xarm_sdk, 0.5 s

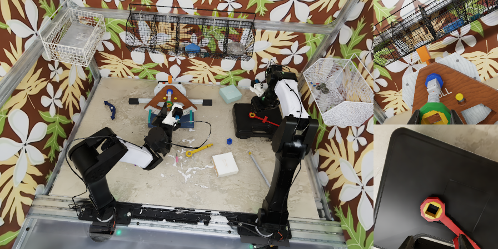R 483 -303 122, 19 8 -98, 39 -92 0, 45. L 381 101 221, 99 0 16, 7 -88 -47, 31. Camera -158 2 876, 57 2 -82, 8 -100 3
right.set_servo_cartesian([483.1, -302.9, 121.6, 179.8, -12.1, 23.0])
right.set_gripper_position(404)
left.set_servo_cartesian([381.2, 100.6, 221.0, -71.3, -60.6, -106.5])
left.set_gripper_position(281)

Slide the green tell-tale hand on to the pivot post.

right.set_servo_cartesian([483.1, -302.9, 121.5, 179.7, -12.2, 23.0])
right.set_gripper_position(414)
left.set_servo_cartesian([383.2, 100.3, 224.5, -69.2, -61.2, -108.8])
left.set_gripper_position(0)
